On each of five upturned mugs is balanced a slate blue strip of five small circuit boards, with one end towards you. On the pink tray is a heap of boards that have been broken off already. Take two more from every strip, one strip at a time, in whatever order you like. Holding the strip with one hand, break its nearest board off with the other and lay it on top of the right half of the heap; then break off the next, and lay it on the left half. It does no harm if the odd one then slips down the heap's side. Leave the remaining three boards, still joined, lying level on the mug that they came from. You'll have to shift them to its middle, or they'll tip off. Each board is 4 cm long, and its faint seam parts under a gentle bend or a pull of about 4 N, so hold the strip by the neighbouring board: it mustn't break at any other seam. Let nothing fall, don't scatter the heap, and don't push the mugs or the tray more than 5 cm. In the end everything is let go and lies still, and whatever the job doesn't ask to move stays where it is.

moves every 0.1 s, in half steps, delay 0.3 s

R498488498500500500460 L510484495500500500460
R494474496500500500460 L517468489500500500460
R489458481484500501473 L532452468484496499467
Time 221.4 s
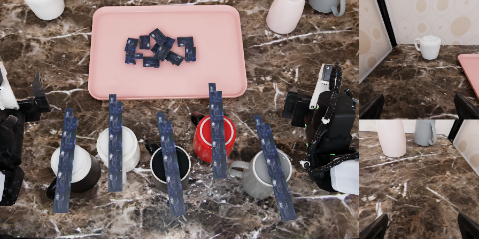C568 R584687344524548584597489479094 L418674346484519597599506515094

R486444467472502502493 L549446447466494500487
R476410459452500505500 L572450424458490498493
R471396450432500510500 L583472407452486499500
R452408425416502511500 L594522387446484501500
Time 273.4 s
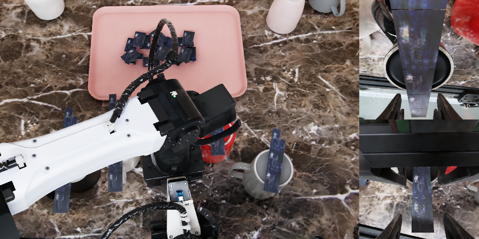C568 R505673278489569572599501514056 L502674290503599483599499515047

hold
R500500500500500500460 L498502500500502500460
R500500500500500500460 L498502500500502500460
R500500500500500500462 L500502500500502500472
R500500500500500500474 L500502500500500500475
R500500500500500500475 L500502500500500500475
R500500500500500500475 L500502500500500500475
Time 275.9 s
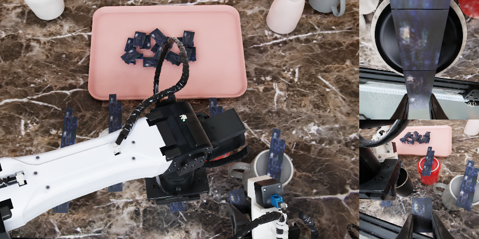C568 R533654278475561575597514521025 L503674282501598482599502513026

R495496624497488490490 L502496494
R480492645500484498490 L502496494
R451496669500476500490 L502494494
R426496684500468504490 L502494494
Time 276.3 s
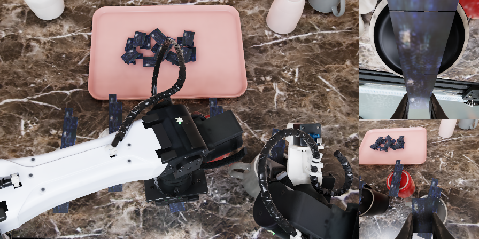C568 R548653296492567574600507505025 L503675282503599483599500514026

R401490690505466510490 L502494494
R391482690509468514490 L502496494
R388484685515472513490 L502496494
R390492682515476511490 L502496494
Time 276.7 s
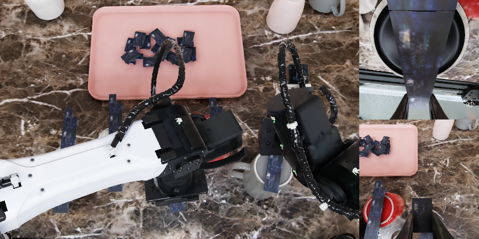C568 R549659320498575567600500503026 L503675282503599483599499515026

R394508678519482509490 L500496496
R396520678520488507490 L500496496
R399538664522492505490 L500498498
R400552652520496505490
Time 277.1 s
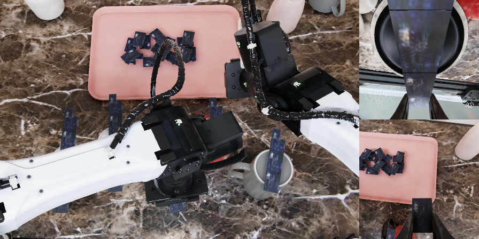C568 R535663348490576565599501514025 L503674282503599484599499515026

R413556625518496505490
R424552608516498505490
R444540573514498503490
R459530550512498503490
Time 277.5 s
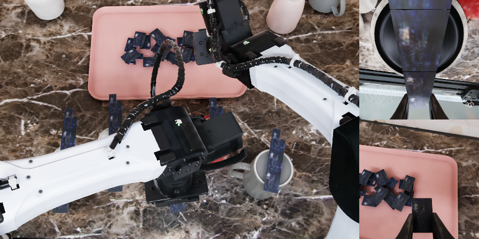C568 R522674371488574567599500517026 L503674282503599484599499515026

R474514532510498503490
R477500525510500503490
R477492523510500503490
R479492523510500503490
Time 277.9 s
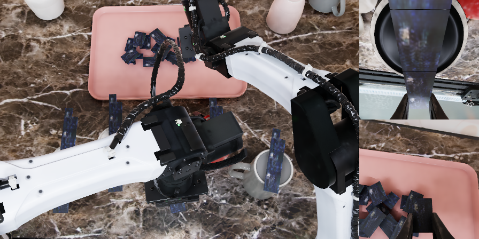C568 R516684380488573568598499518026 L503674282503599484599499515026

R479496521508498504490
R479498519508498504490
R481500515506498504490
R488500509
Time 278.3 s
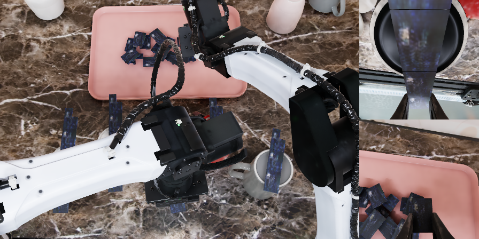C568 R516683381489572569598499518026 L504674282503599484599499515026

R494498504
R498496502
hold
hold
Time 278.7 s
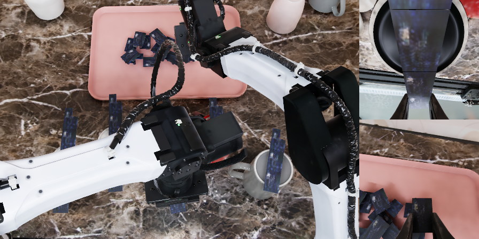C568 R514684383487570570598500518026 L504674281504599484599499515026

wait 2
R498510500
R496520498
R492526500
R490530501500500502490
R492532498
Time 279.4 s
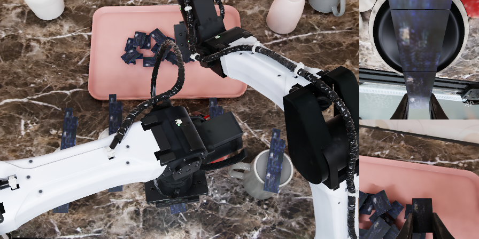C568 R513683383487569571598500518026 L504674281504599483599499515026

R494532494498500500490
R498526492
R501524490
R503520490
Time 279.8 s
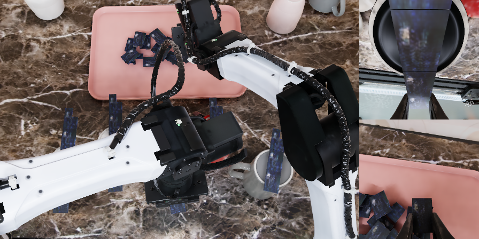C568 R512686384486569571598500519026 L504674281504599483599499515026

R503520490
R505520490
R505520490
R505520490
R504516492
R502508496
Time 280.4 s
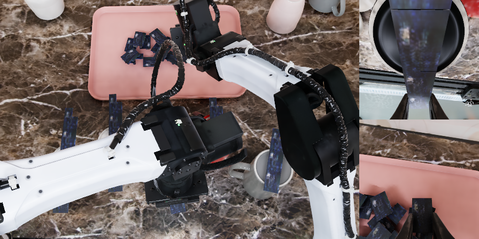C568 R511687384486568572598500519026 L504674281504599483599499515026

R500504498
hold
hold
R502502500500500498515 L500498500500500502523
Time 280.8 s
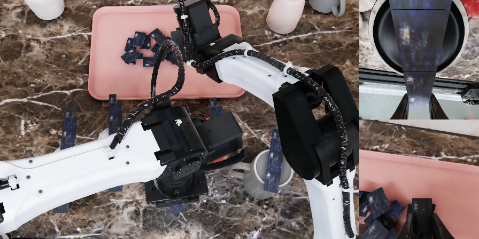C568 R512689383486569571598500519026 L504674281504599483599499515026

R502502500500500498515 L500498500500500502523
R502502500500500500513 L500500500500500502520
L504502502
L506502504
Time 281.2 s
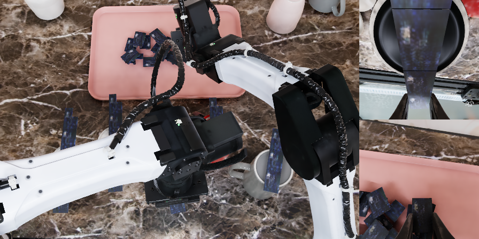C568 R512689383486569571598500519032 L503674281503599483599500515037

L506502502
R498472502 L506502502
R498446502 L504504502
R511422475492498498500 L504504500
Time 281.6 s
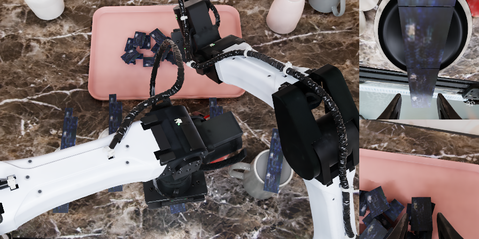C568 R512690383487570570598500519039 L503674281503598483599500515047

R521394455486496497500 L502504500
R548368419482492503500 L502506500
R566348396483490513500 L502506500
R585364371485494515517 L499500512
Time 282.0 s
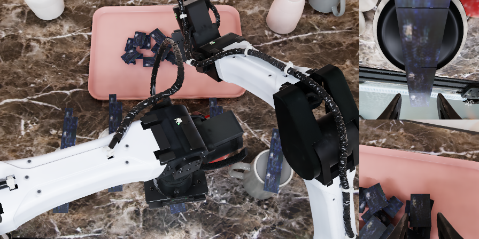C568 R513689381489573567598498519039 L503673281503599483599499515047

R602398358485502511517 L497494526
R601440344486508505509 L494494542500502498500
R595464336488514503500 L489498553
R592476329490520501500 L481506551
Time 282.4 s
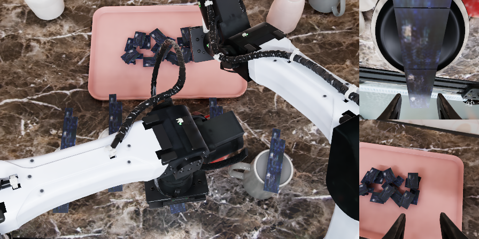C568 R523669366485577562598503520051 L504674281503598483599500515047

R592476327494526500500 L482512541498500504500
R574474324500526498500 L485508523
R558476318502526498500 L489502513
R532476322504520500500 L490498507
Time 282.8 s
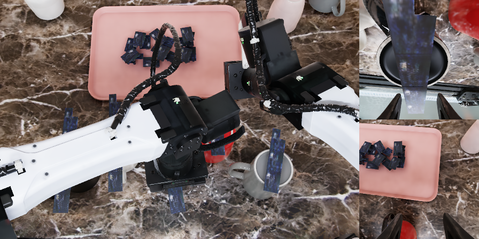C568 R538664340488580559599504513056 L504674289504599483599498515047

R520480327504520502500 L490498507
R501484342502514504500 L490498507
R490490356502512504500 L490498507
R469500374502512504500 L492498504
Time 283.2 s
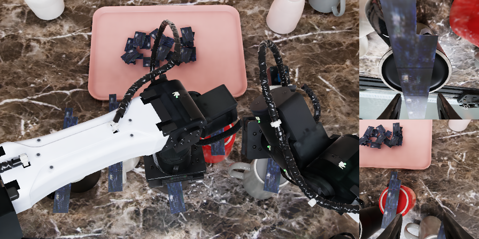C568 R542660311489578562599506510056 L503675290504598483599499515047

R447500385506512506500 L494500502
R413506407514516507500
R387514422523520509500
R387522452524518507500
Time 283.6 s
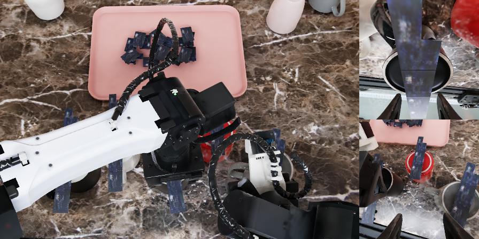C568 R531659285481578560598509519056 L502674291503598483599499515047

R390522474522512505500
R422508510517508509500
R448502531514506507500
R477498547510504505500
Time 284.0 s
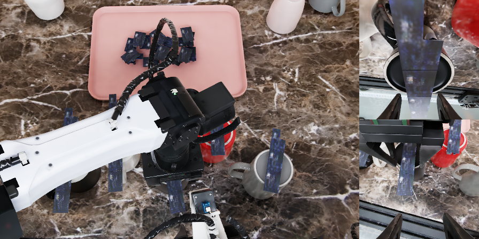C568 R512668269486574565598501520056 L502674291503598482599500515047

R489500555510502501500
R505504552510502495500
R519508547510504491500
R518500533508502492500
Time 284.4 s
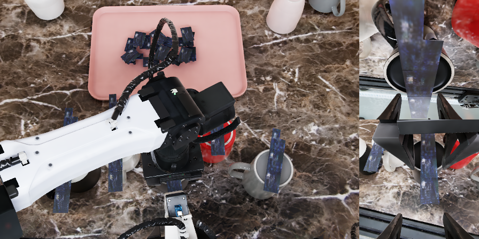C568 R503672272486571568599505516056 L502674291503598482599500515047

R515494523508500492500
R513490513508500494500
R515490511508500494500
R517490511508500492500
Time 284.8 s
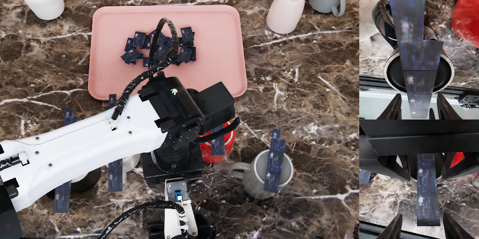C568 R503675277487571569599504514056 L502674291503598483599500515047

R517490511508500492500
R517492511506500492500
R515494509504500494500
R510494505
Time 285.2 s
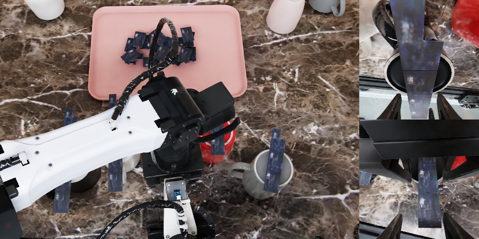C568 R503675277487570570599504514056 L502674291503598483599500515047

R506494502
R502494500
R500494500
R498496500
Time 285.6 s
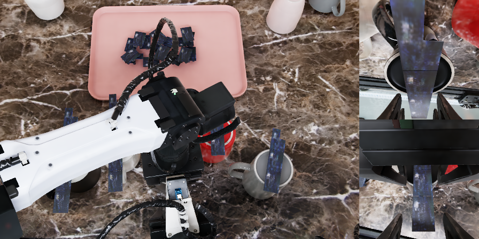C568 R505674279489569572599500514056 L502674291503598483599500515047

R498496498
hold
hold
hold
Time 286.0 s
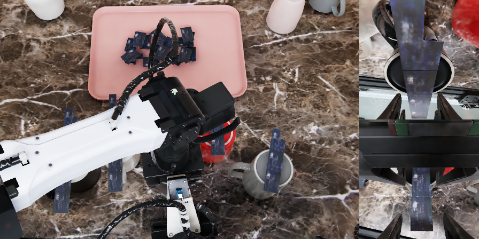C568 R505674279489569572599500515056 L502674291503598483599500515047

R498500500500500502460 L500500500500500500460
R498500500500500502460 L500500500500500500460
R498500500500500502462 L500500500500500500473
R498500500500500500475 L498500500500500500475
R498500500500500500475 L498500500500500500475
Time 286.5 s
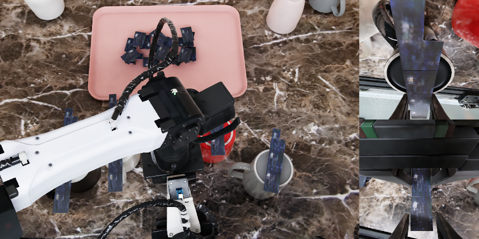C568 R505674279489569572599500515031 L502674291503598483599500515026

R498500500500500500475 L498500500500500500475
R498494498510500501490 L498494500
R500488496520500503490 L498488500
R502476502541506512490 L500484500
R504462508561510519490 L498482500
R508468504565510516490 L498484504
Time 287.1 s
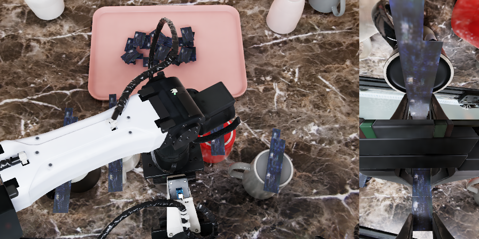C568 R505674279489569572599500515025 L502674291503598482599500515025

R514476497563508512490 L498490506
R525462483542506502490 L498490508506502502490
R534446470523504489490 L498492508506502502490
R541428474503496484490 L500496504
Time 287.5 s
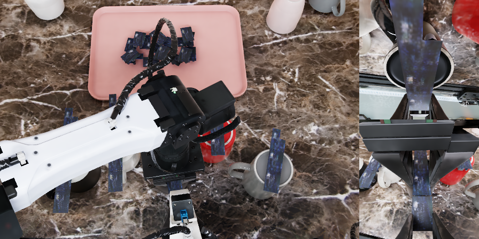C568 R505673277487552584599501514025 L502673290504598480599500516025

R545420479491488482490 L504502502
R569420510477478485490 L506504500
R582420531467472490490 L506508500
R596438567467470490490 L506508500500502496523
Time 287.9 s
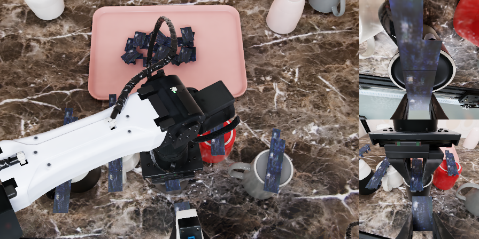C568 R508665272486543589599500515025 L501674291502598482599501515025

R593456589471472490490 L506508500500502496523
R572486602483474487490 L508478500500500496520
R546502604493474488490 L508452500
R512518613499472490490 L476436509500510498500
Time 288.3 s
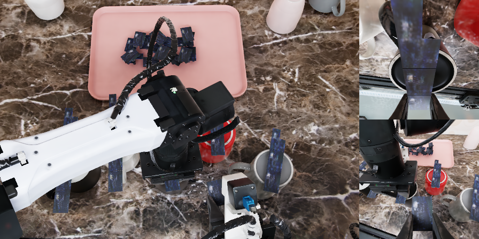C568 R524649281477553582597509521025 L501674291501598483599501515037

R485520625504470494490 L441436515498520500500
R444516645504460500490 L398474532500522500500
R411510661504452506490 L377498549506524496500
R371514664498442508490 L378516543504518496500
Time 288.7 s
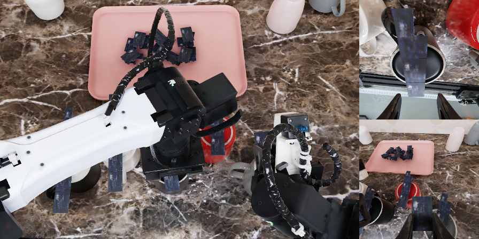C568 R542650301486559580599506513025 L501669293503599483599500513047

R349506657499438510490 L402520540504512496500
R336488653501442516490 L442516529504510494500
R340480649503448518490 L465510520504506494500
R350496647503458514490 L489502511506506494500
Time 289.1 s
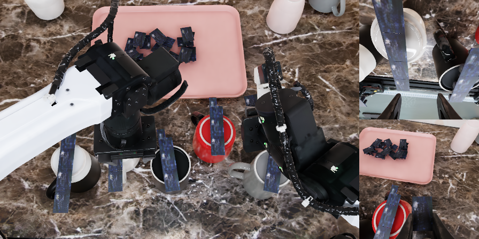C568 R539663325485569571598499522025 L480668299500598481600502509047

R358516640501464510490 L500498506506506494500
R357530632500470506490 L506496504506504494500
R357538630502476504490 L506496504506502494500
R355540620508482504490 L506496504506502494500
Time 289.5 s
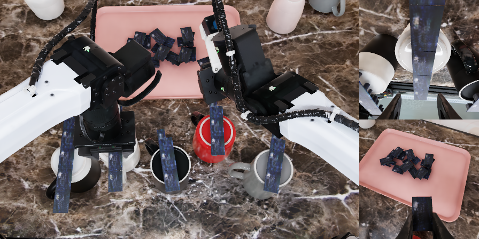C568 R518666348471572563591502540025 L473671302499598480600503507047

R352544611510484503490 L506496504504502494500
R368550584510486503490 L504496502504502494500
R392554568508488506490 L504498502
R434558540504492504490
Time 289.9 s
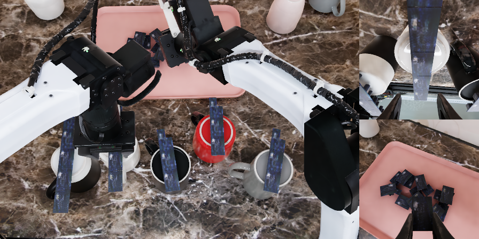C568 R499674371467572561588501547025 L473670302499598482600502506047

R457554526504494504490
R473550512502494504490
R472542510502494506490
R472532508502492506490
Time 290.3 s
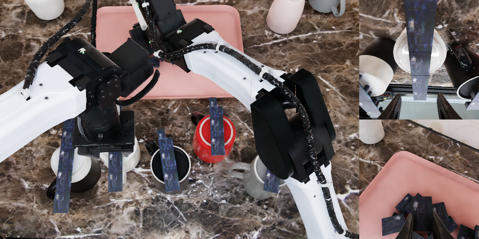C568 R486683381465571561587499550025 L474670302501599483600500505047

R474528505502492506490
R476524503502492506490
R476520503502494506490
R476520503500494506490
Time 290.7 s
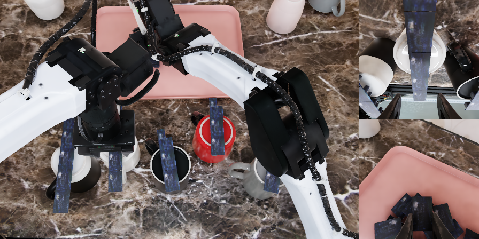C568 R486687381466571561587498550025 L474670302501599484600500505047

R478522501500494506490
R480520499500494504490
R482508499500494504490
R486498499500496504490
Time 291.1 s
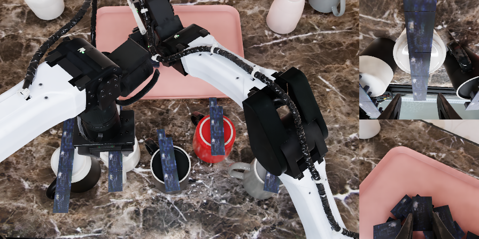C568 R485688382466571562586498550025 L474670302501599483600500505047

R490496499
R494496498
R496496500
R498496500
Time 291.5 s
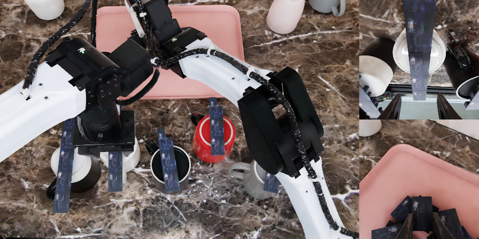C568 R484690382464570561586499551025 L474670302501599483600499505047

hold
hold
hold
hold
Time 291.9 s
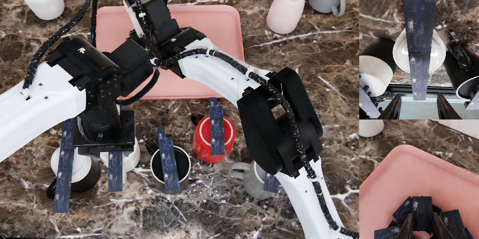C568 R483690382463570561585500552026 L474670302501599483600499505047

hold
hold
hold
hold
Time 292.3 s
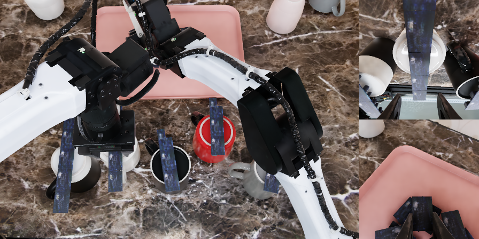C568 R483690382463570561585500552026 L474670302501599483600499505047

hold
R500498502502500500515
R500498502502500500515
R500498502502500500513
hold
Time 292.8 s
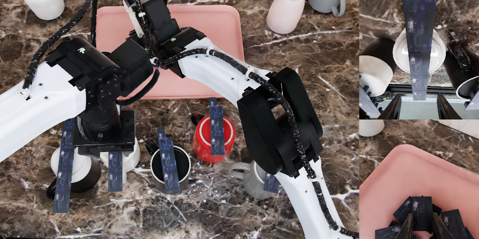C568 R483690382463570561585500552026 L474670302501599483600499505047

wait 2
R500472502 L500512498
R500446502 L502524498
R515420483494498498500 L508534504
R532404462488498497500 L517536511506500496500
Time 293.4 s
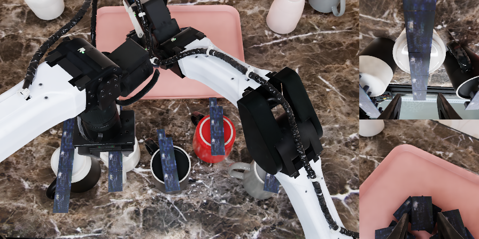C568 R483690382463570561585500552039 L474670302501599483600500505047

R568392430482500501500 L515534509506500496500
R593376409482504509500 L510536503502500500500
R616394381484518509517 L508524504
R623422371486534507517 L508514506
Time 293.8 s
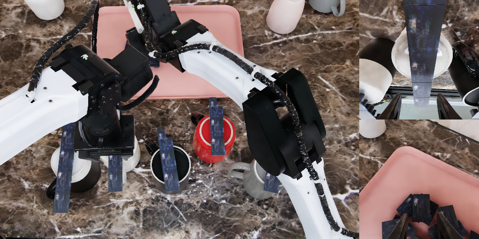C568 R484684379464573558585500553039 L473674302501598482600500505047

R612462349488544501510 L508510506
R601486338490552495500 L506510504
R580494325494552492500 L506510502
R572490324498552494500 L506510502
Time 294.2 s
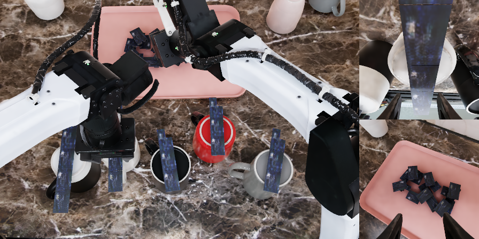C568 R501668362466575557589506545056 L473677302501599483600500505047

R556484323502552496500 L506508502
R546482325504550498500 L504506500
R521482331506544498500 L504502500
R509486337506542496500
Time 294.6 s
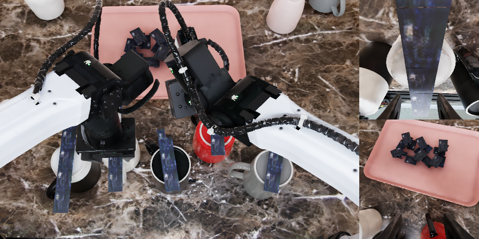C568 R510666333479578559596504528056 L473678302501599483600500505047

R486492351510536495500
R464488366514534495500
R428508396518530495500
R405530417520526495500
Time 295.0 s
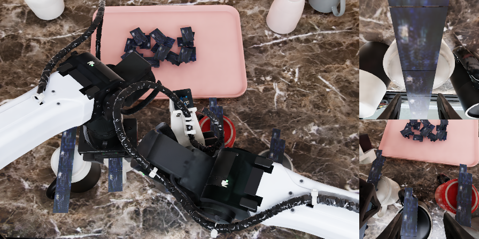C568 R504662302484577562598506518056 L474678302501599483600500505047

R405548455520522495500
R411552483518516495500
R447538517516512495500
R474526540516510495500
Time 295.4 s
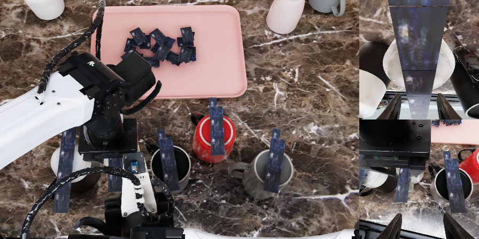C568 R485666281487574566599506513056 L474678302501599483600500506047

R501516552514508493500
R507510562514508493500
R515512557512506491500
R523514551509506489500
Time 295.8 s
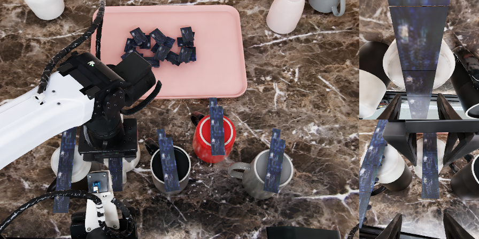C568 R473675280490572568599505509056 L474678302501599483600500506047

R526512535509504487500
R527514522509502485500
R527512513509500485500
R527510511507500486500
